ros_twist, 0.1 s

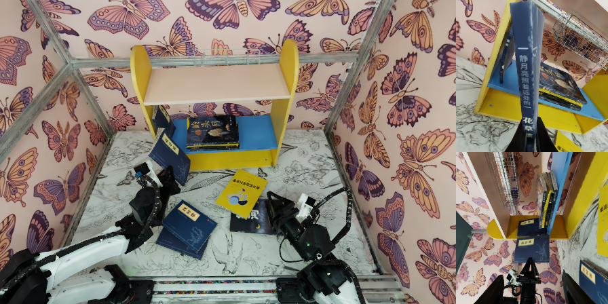R 212 -178 230, 87 50 2, 1 1 -100, 60. L 327 151 240, 99 -9 -7, -4 -89 46, 10. Camera -130 -55 882, 64 0 -77, -1 -100 -1

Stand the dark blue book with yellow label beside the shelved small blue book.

right_twist: {linear: {x: 0.005, y: 0.000, z: 0.000}, angular: {x: 0.00, y: 0.00, z: 0.00}}
right_gripper: {position: 0.060}
left_twist: {linear: {x: 0.021, y: 0.026, z: 0.018}, angular: {x: 0.49, y: -0.07, z: 0.08}}
left_gripper: {position: 0.000}
